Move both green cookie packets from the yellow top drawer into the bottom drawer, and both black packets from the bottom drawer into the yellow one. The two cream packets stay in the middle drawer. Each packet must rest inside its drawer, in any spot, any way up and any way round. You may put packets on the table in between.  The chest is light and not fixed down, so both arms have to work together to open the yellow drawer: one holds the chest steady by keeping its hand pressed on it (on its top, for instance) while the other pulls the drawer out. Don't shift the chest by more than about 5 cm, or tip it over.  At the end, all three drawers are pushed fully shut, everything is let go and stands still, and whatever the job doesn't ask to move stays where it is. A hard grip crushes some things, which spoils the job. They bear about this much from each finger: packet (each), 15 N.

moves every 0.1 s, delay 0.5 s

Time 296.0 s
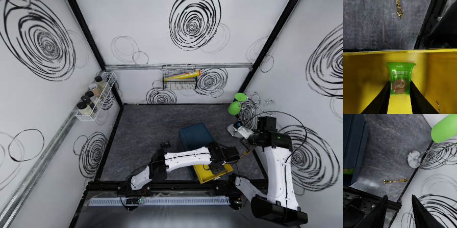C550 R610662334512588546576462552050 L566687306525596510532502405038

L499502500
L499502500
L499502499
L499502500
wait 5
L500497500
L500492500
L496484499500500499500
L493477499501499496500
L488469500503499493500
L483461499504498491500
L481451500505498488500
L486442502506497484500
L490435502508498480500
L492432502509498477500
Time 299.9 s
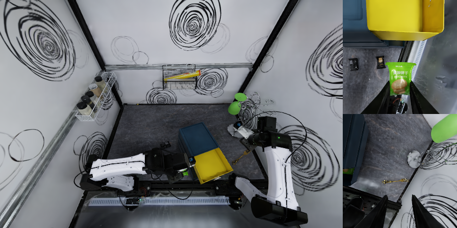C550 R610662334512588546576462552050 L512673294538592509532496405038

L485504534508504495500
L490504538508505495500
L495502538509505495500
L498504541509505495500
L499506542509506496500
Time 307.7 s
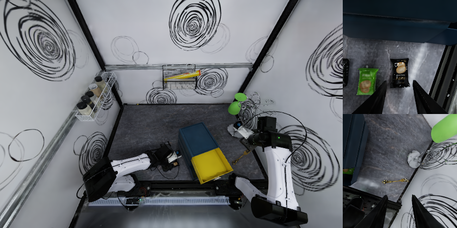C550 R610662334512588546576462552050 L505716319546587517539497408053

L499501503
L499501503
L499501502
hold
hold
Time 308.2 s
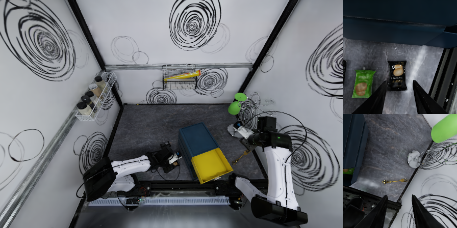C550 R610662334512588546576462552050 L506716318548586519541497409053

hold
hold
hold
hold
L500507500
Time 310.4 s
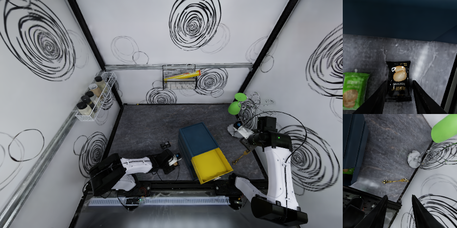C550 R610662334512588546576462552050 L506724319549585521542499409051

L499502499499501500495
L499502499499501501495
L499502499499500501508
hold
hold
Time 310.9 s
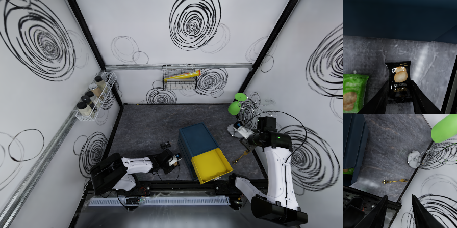C550 R610662334512588546576462552050 L507724319550584521540499409044

hold
hold
hold
hold
hold
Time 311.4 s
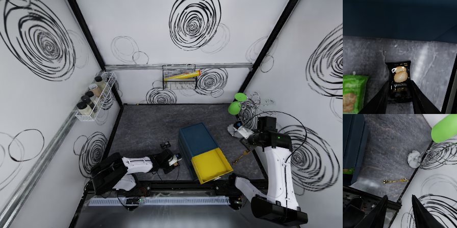C550 R610662334512588546576462552050 L507724319550584520540498408043

L499501499
L498501499
L498501499
L498501499
L498501499
L498500499500500501514
L498500499500500501509
L500500501500499501505
L502499502500498501500
L503500503501496501500
L505500504501496500500
L504501504502497500500
L503501504
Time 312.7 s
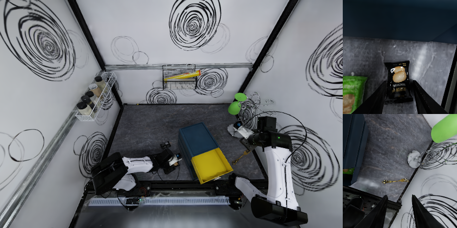C550 R610662334512588546576462552050 L507724319550584519539497408053

L502501503502498500495
L501501502502499500495
L501501502501499500495
L502501501501500500495
L502501500501500500495
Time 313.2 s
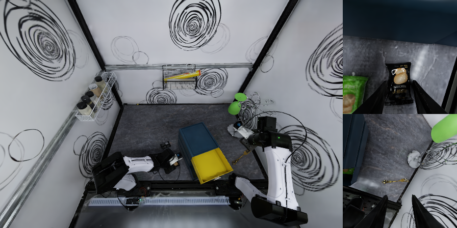C550 R610662334512588546576462552050 L508724319549585520542497409053

L502501500500500499495
L501501499500501499495
L501501498499501499495
L500501498499501500495
L500501498499501500495
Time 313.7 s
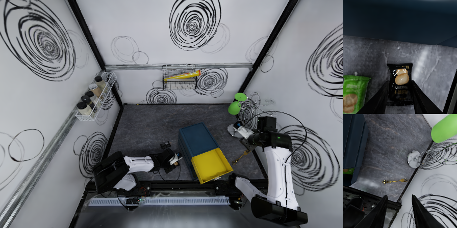C550 R610662334512588546576462552050 L508725320548585522544498410045

L500501498499501500508
L500501498
L500501498
L500501498
L500501498
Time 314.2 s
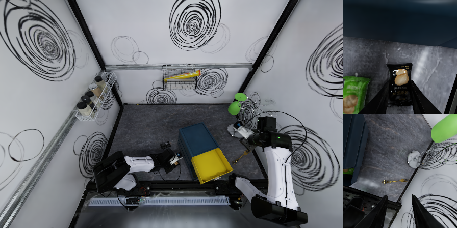C550 R610662334512588546576462552050 L508725321548585523544499410042

L500501498
L500501498
L500501498
L500501498
L500501498
L500501498
L500501498
L500501498
L500495498
L500490498
L497479495
L494467492500502499500
L492454490501503498500
L494444491503504496500
L495441487502504497500
L493443481502505498500
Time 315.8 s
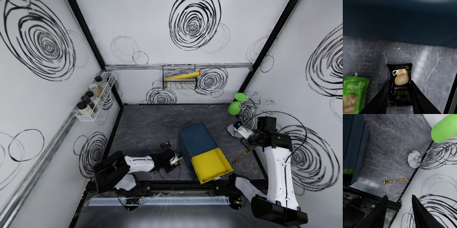C550 R610662334512588546576462552050 L508725320547586522544498410042

L495444473501505499500
L497443469501504500500
L499441468501503500500
L499441470
L502441474503498498500
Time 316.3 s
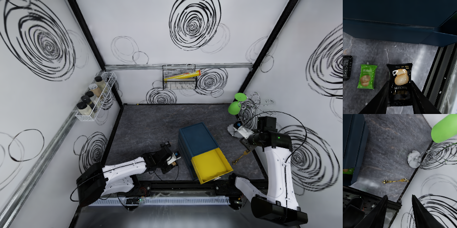C550 R610662334512588546576462552050 L504710315548585520541498409042

L505442476503497498500
L514443483503496497500
L521446488503494496500
L528450494504494496500
L532450496504494494500
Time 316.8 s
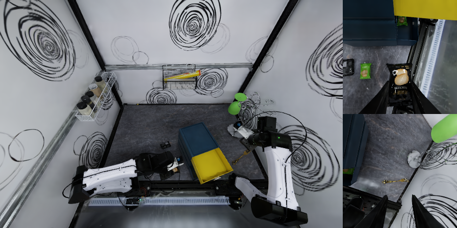C550 R610662334512588546576462552050 L506690300550586512530496405042

L536456503504494494500
L539462509504495493500
L528472511503496494500
L530479515503497494500
L533480518503497493500
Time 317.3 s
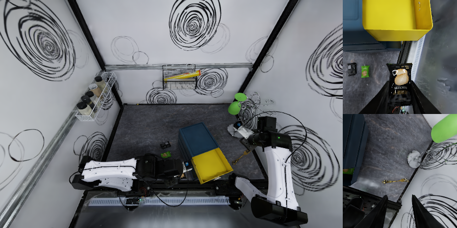C550 R610662334512588546576462552050 L514672290549586511528497404042

L529480517503498493500
L534480518503499492500
L539478518503500491500
L534476516503500490500
L536478517503500491500
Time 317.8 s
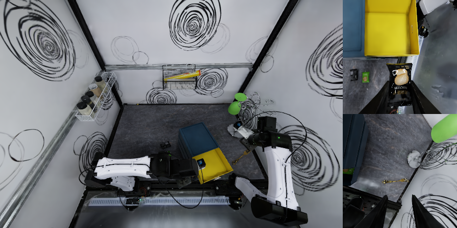C550 R610662334512588546576462552050 L527666290548587513531498405042

L536479517503501491500
L540479520504501491500
L539483520505501492500
L527482515504501492500
L526480514504501492500
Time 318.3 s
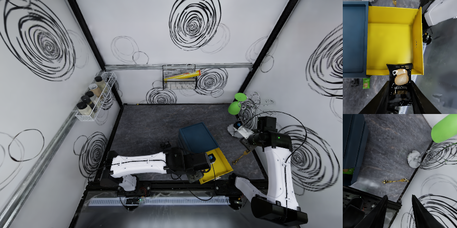C550 R610662334512588546576462552050 L538667295546587515533499406042

L525478514504500491500
L526478516505500491500
L519482513504500493500
L517482513504500493500
L517480512504500492500
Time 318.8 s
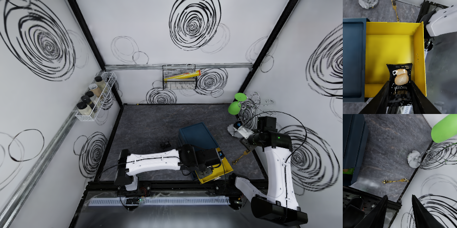C550 R610662334512588546576462552050 L549668299546588515532500405042

L516480513504500492500
L516481513504500493500
L516481513504500493500
L516481512504500493500
L513482511504500493500
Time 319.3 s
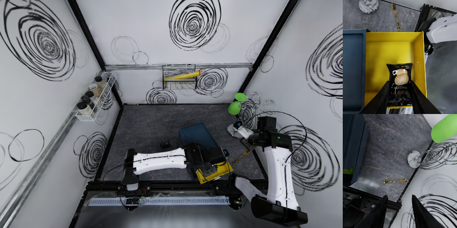C550 R610662334512588546576462552050 L555668301547587516532500405042

L510482510503500494500
L508481510503499493500
L507480510503499493500
L506481509503499494500
L506481509503499493500
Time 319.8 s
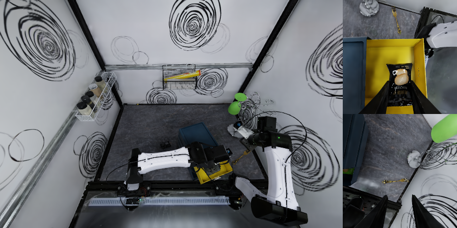C550 R610662334512588546576462552050 L559668303547587516531501405042

L506481509503499493500
L505483508503500494500
L504485506503500495500
L504487503502500495500
L502491502502500497500
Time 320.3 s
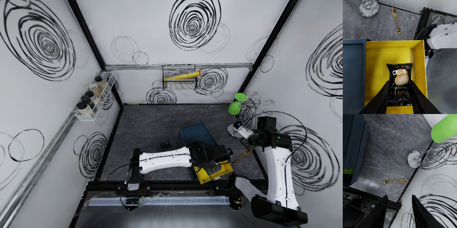C550 R610662334512588546576462552050 L559668303548586517532501405042

L500494501
L499495500
L498495500
L498496500
L499496499
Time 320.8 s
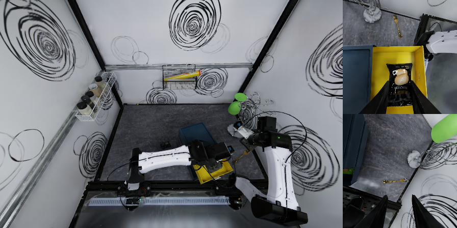C550 R610662334512588546576462552050 L561665305551584518532501405042

L499498499
hold
hold
hold
L505509501
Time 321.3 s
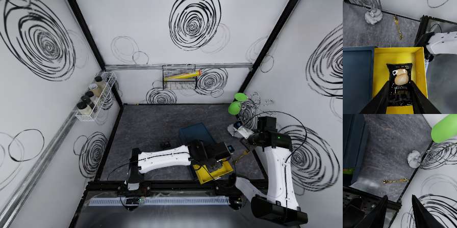C550 R610662334512588546576462552050 L561664305552583519532502405042

L509517503500500502500
L513525504
L515534506500500505500
L517543507500500507500
L517549508499500508500
L515547508499499507500
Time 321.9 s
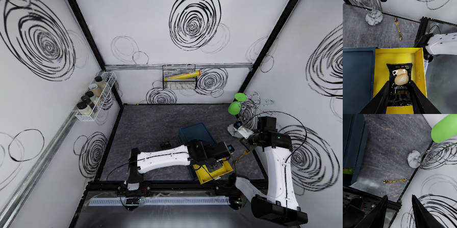C550 R610662334512588546576462552050 L561663305553583519532502405042

L512543507499499506500
L511541506499500505500
L511541505499500505500
L510543506499500506500
L510543506499500506500
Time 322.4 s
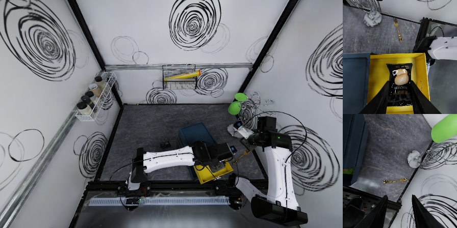C550 R610662334512588546576462552050 L567668307553583520532502405042

L506538504499500506500
L503532503499500505500
L503528503499500504500
L503528503499500504500
L503529503499500504500
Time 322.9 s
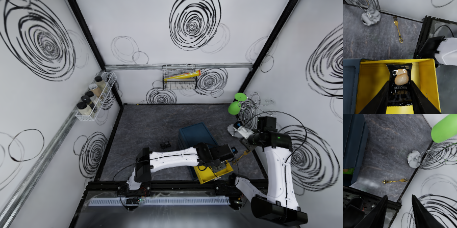C550 R610662334512588546576462552050 L571675308553582520532503405042

L503529503499500504500
L504530503499500504500
L504530503499500504500
L504529503499500504514
L504528503499500504506
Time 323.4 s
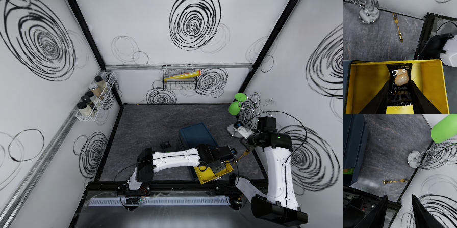C550 R610662334512588546576462552050 L571678308552583520532503405042

L502527503499500504508
L499528502499500506500
L497520501499500506500
L498506500499500505500
L493488497
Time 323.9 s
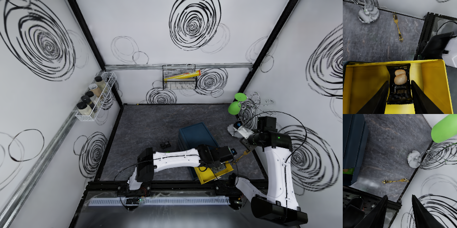C550 R610662334512588546576462552050 L572680309553583520532503405049

L489476496499500500500
L484472494
L479466492499500498500
L476458490499500496500
L473454488499500495500
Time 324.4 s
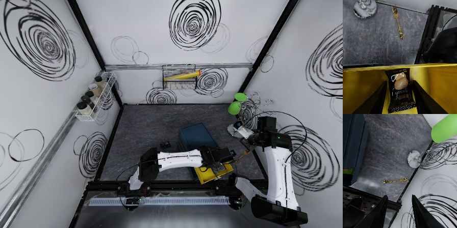C550 R610662334512588546576462552050 L573686309549585520532504405054

L478465489498500497500
L484479491
L489490493
L491493493
L492492493
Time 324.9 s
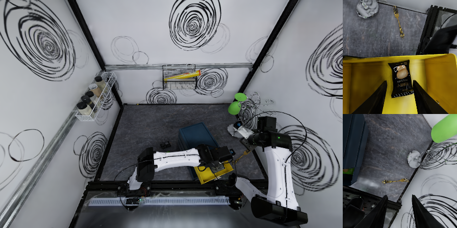C550 R610662334512588546576462552050 L569680309549585520532504405054

L494491494
L496490496
L498490496
L500493497
L501497498
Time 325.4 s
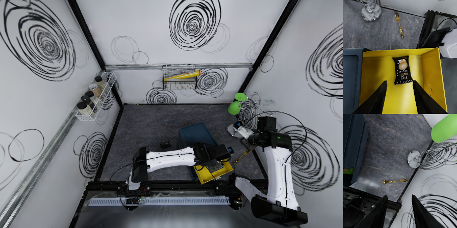C550 R610662334512588546576462552050 L565675308550584520532503405054

L502499499
L502499500
L502499500
L502499500
L502499501
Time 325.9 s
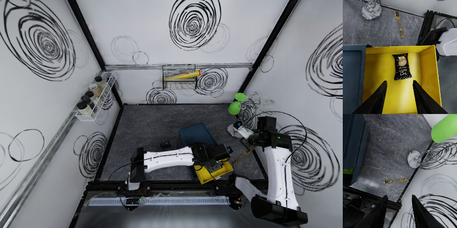C550 R610662334512588546576462552050 L563673307550585519533502406054

L502499501
L502499501
L501499501
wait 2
L493490497
L486481494499500498500
L478473491
L472468489498500497500
L463476486
L457488484
L459502484498500504500
L458510484498500505500
L457514485498499505500
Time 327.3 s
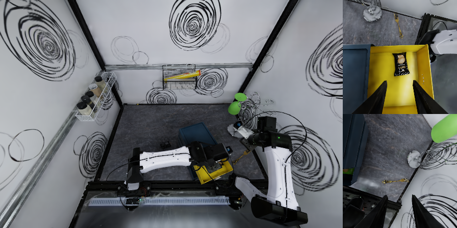C550 R610662334512588546576462552050 L561667306553583519532501405054

L455515484498499505500
L453513486499499504500
L453513489500498504500
L452516493500498505500
L452520499500498506500
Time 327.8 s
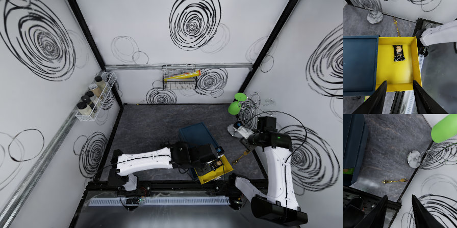C550 R610662334512588546576462552050 L547658300557581517531498405054

L452524505501498506500
L452527508501498507500
L466523507500498506500
L467523510500499506500
L465525511500500506500
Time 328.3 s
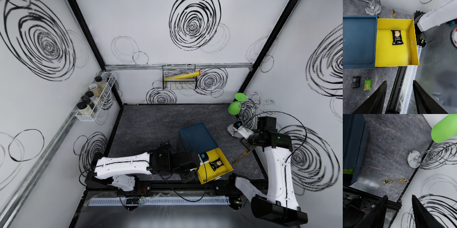C550 R610662334512588546576462552050 L530659294557581515530496405054

L458530513500501507500
L468523508500502506500
L470524510499503506500
L469527513499503507500
L463532518499502508500
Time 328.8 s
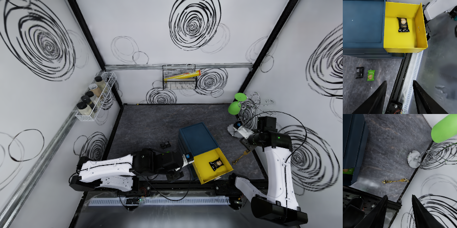C550 R610662334512588546576462552050 L515663296556581517533497406054

L466531521498504507500
L471530524498506506500
L476530524497507506500
L481530523497509505500
L485529524497510504500
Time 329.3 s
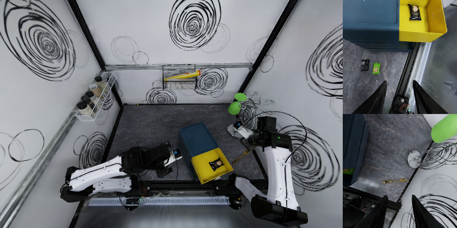C550 R610662334512588546576462552050 L502668303554582519536498407054

L488529525497510504500
L489528528497509503500
L490526530498509501500
L490525529498508500500
L492526529498507500500
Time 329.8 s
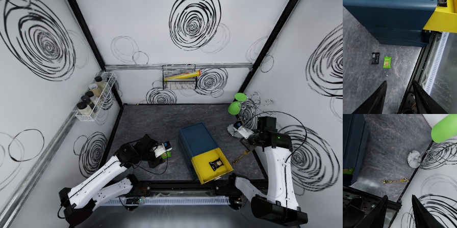C550 R610662334512588546576462552050 L490675316550583522540500408054

L494527530498507500500
L496524525498506500500
L497524527498503500500
L499523530
L501518523
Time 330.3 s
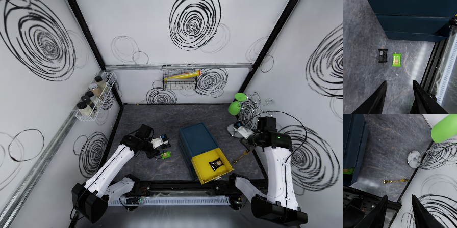C550 R610662334512588546576462552050 L484683330547587519539499408054

L502518527499500500500
L502518529500499500500
L504523532499498501500
L504528530498497502500
L508528522498498504500
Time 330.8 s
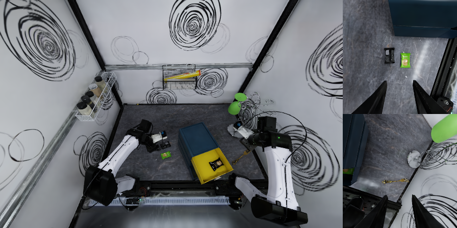C550 R610662334512588546576462552050 L481692341544588516537498407054

L512526515498498504500
L515526510498498505500
L516527506497498505500
L514526506496498505500
L511524505496497505500
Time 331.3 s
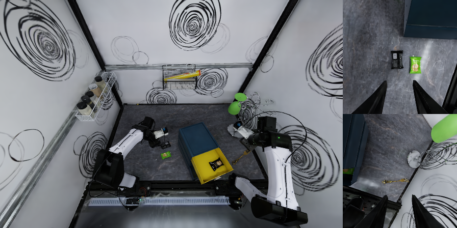C550 R610662334512588546576462552050 L483700352543589515538498408054

L509521505497497504500
L505516502498498503500
L503515501497498503500
L503515500497498503500
L504516499496499503500
